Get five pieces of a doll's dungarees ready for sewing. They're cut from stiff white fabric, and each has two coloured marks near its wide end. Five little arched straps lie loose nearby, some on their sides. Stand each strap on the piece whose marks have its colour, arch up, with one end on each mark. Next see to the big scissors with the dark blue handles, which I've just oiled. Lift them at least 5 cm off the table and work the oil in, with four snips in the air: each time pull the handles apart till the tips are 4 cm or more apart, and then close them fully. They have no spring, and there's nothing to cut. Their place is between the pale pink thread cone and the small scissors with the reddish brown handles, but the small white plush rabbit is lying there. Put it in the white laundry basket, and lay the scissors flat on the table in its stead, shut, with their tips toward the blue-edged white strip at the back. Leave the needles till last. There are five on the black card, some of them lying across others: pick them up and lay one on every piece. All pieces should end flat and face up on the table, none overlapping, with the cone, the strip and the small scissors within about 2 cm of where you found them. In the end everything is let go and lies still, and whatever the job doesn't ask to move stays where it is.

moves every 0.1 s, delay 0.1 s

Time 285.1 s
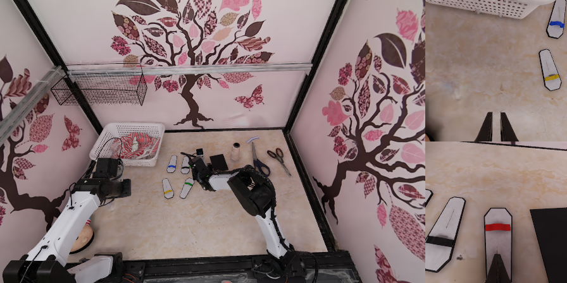C549 R484719396485562577598499519000 L409689348494589545599500513012

R500512505
R500510503
R501509501
R502508501
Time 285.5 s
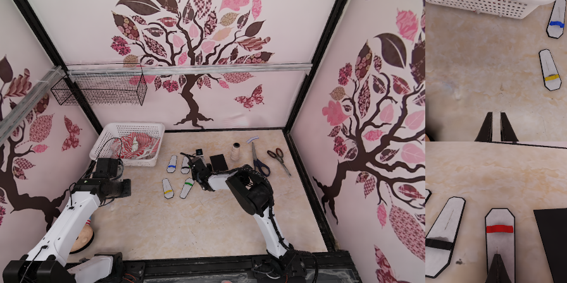C549 R484719397485562577598500519000 L409689348494589545599500513012

R502508500
R502509500
R502508500
R502506500
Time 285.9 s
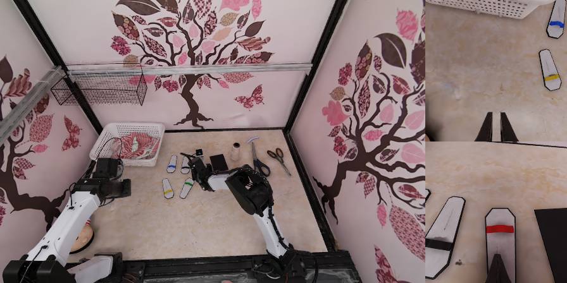C549 R484721397485562577598499519000 L409689348494589545599500513012

R501502500
hold
hold
R501500501500500500516
R501500501500500500516
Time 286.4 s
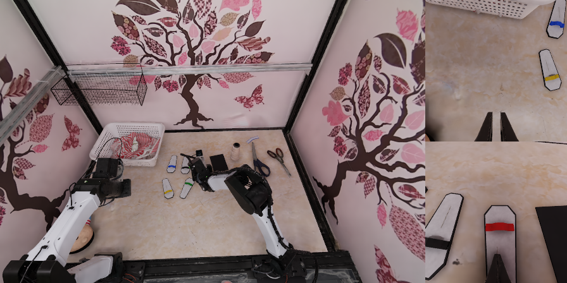C549 R484722397486563577598499519003 L409689348494589545599500513012

R501499501500500500512
hold
hold
hold
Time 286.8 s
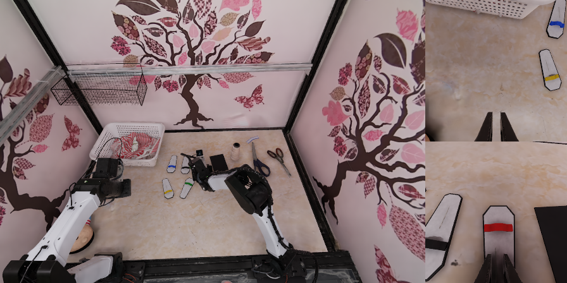C549 R484721397486563577598499519015 L409689348494589545599500513012

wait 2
R498486502501499501500
R496472504502499503500
R498459502499499502500
R501447499496499501500
R514440493493499501500
R526440487492499500500
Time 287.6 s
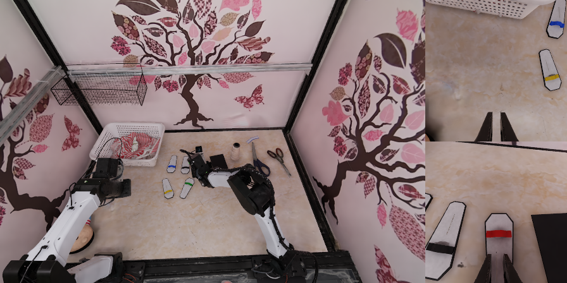C549 R484711399485564575598500520015 L409689348494589545599500513012

R538458480490498499500
R543475476489498497500
R536491475489497497500
R536500472488497496500
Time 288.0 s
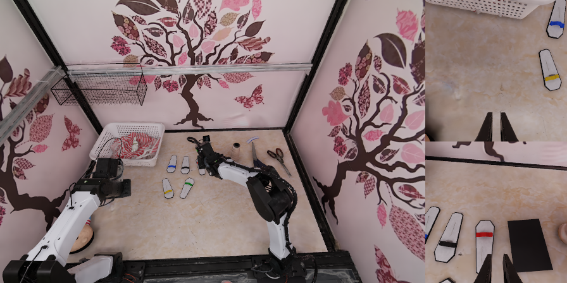C549 R496698397486568572598502518015 L409689348494589545599500513012

R537500472489496497500
R533497475491497497500
R535492476492497498500
R535490476492497499500
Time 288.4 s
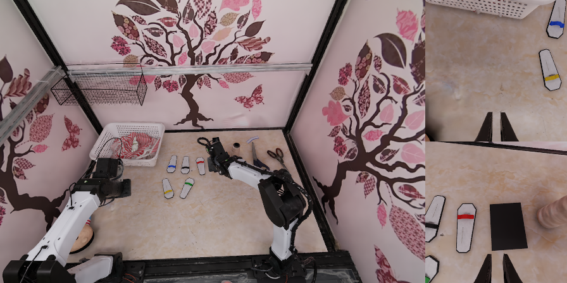C549 R507698392487575565598500519015 L409689348494589545599500513012

R531494475492496499500
R534494475491497498500
R535494474491496498500
R531496474491496498500
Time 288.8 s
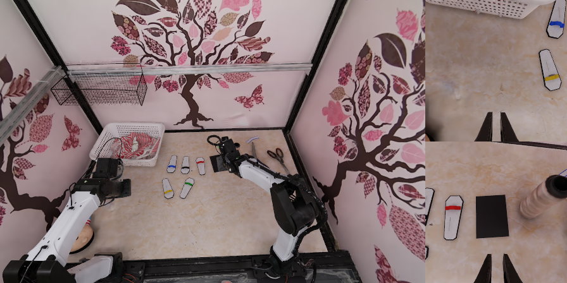C549 R518696388488579561598500519015 L409689348494589545599500513012

R534496473491496498500
R534496472490496498500
R530498473491496499500
R533499471490496498500
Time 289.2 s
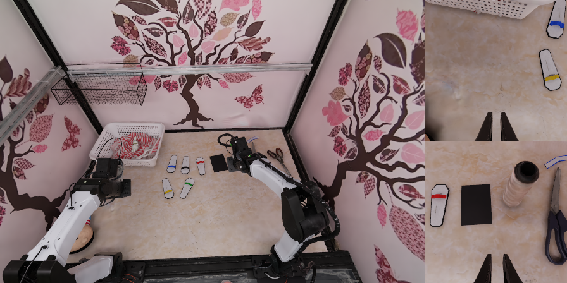C549 R530694385490582556598499519015 L409689348494589545599500513012

R534501469489496498500
R529502470489496498500
R530502470491496499500
R528502470493495500500
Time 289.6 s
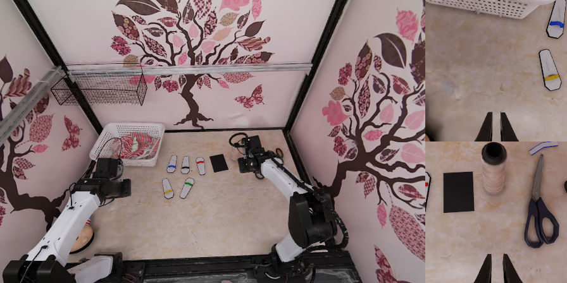C549 R540693380491586550598498519015 L409689348494589545599500513012

R527501470495496500500
R517500476496496501500
R511500479497496501500
R509501481497496501500
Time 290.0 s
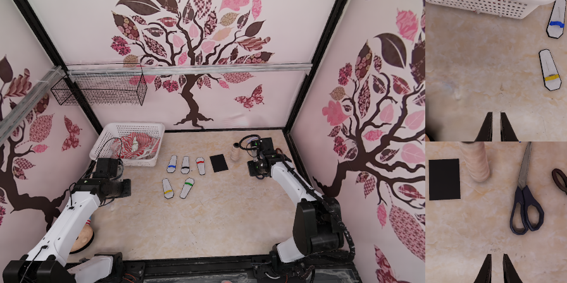C549 R549692376492587548598498520015 L409689348494589545599500513012

R511502480496497501500
R509500481497497501500
R506500483497497502500
R504501483497497502500
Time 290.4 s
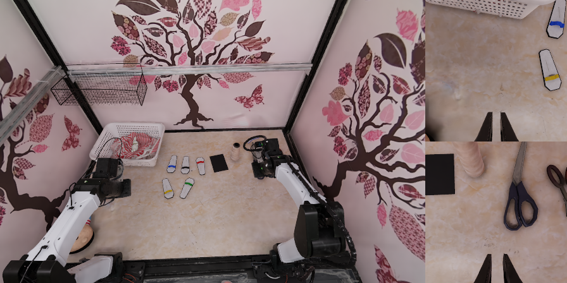C549 R553692374492588547598498521015 L409689348494589545599500513012

R505501483497497502500
R504501483497497501500
R504501483497498501500
R500501485498498502500
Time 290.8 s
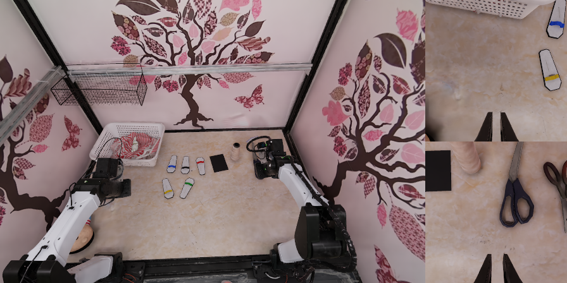C549 R556692373492588546598498521015 L409689348494589545599500513012

R498502486498498502500
R497502487498498502500
R496501488498498502500
R496501488498498502500
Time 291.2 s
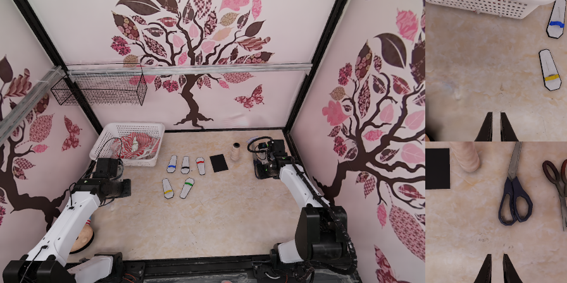C549 R557692373492588546598498522015 L409689348494589545599500513012

R497501488498498502500
R497501490
R498501493
R499501497
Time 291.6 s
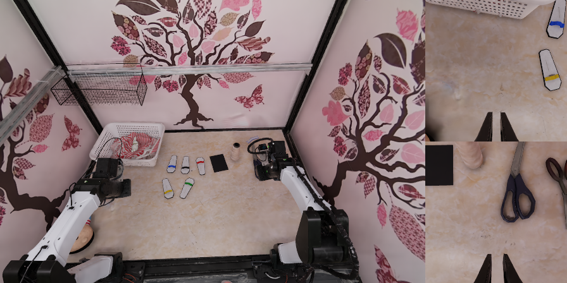C549 R556692370490589545597500523015 L409689348494589545599500513012

R499502498
R500501500
hold
hold
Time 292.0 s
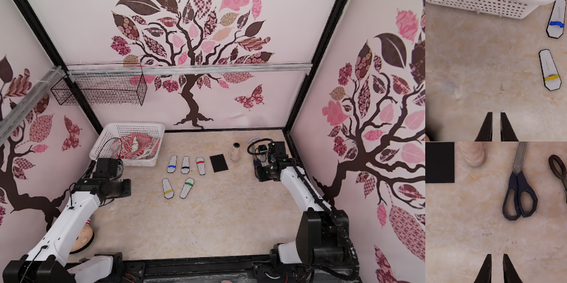C549 R556693369489589544597500523015 L409689348494589545599500513012

hold
hold
hold
hold
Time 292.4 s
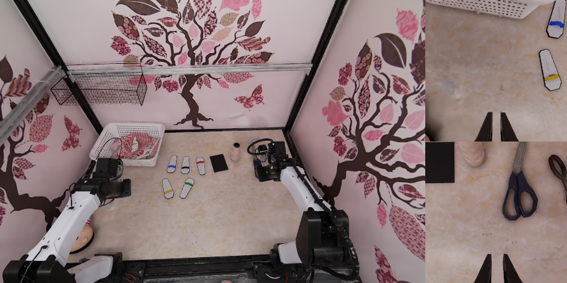C549 R556693369489589544597500523015 L409689348494589545599500513012

hold
hold
hold
hold
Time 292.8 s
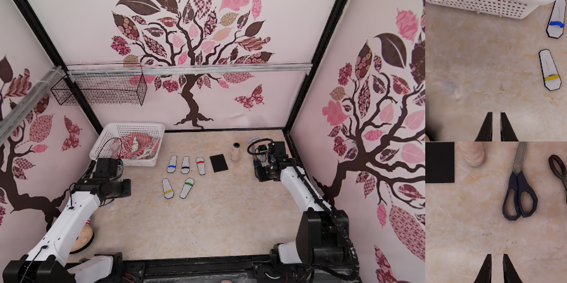C549 R556693369489589544597500523015 L409689348494589545599500513012

hold
hold
hold
hold
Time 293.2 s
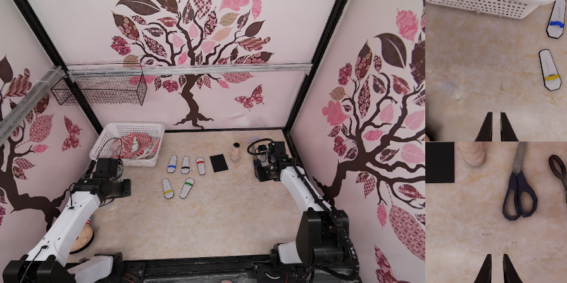C549 R556693369489589544597500523015 L409689348494589545599500513012

done
